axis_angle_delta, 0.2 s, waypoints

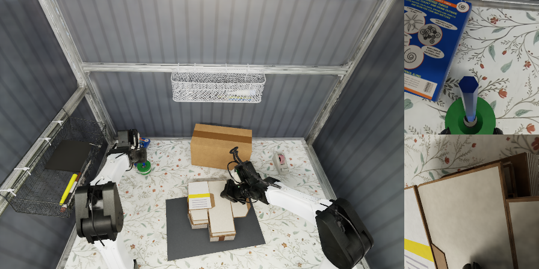R 333 -9 98, 24 58 -78, -11 -78 -61, 0. L 491 384 140, 62 5 -79, 12 -99 3, 31. Camera -84 62 902, 69 3 -72, 4 -100 0

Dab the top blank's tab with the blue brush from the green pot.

right position: -0.3 -0.2 -0.7; rotation: -0.78 0.62 0.07 1.4
left position: 1.3 0.2 -1.1; rotation: -0.74 -0.64 0.19 1.1; gripper: 3.0
